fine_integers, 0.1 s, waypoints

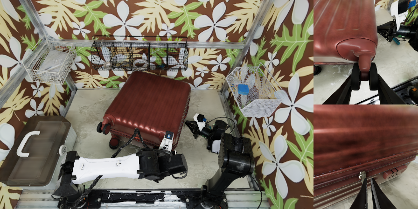R 372 -239 117, 62 77 -15, 78 -62 0, 7. L 171 -102 208, 69 -21 -69, -32 -95 -3, 46. Camera -110 -55 899, 62 0 -79, 0 -100 1
37172,-23922,11675,-18284,-8782,-15723,731,17072,-10191,20762,27642,-4674,11803,4620

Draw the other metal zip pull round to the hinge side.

41321,-25325,11501,-18981,-8673,-15539,190,17017,-10522,20447,27685,-4637,11575,3680
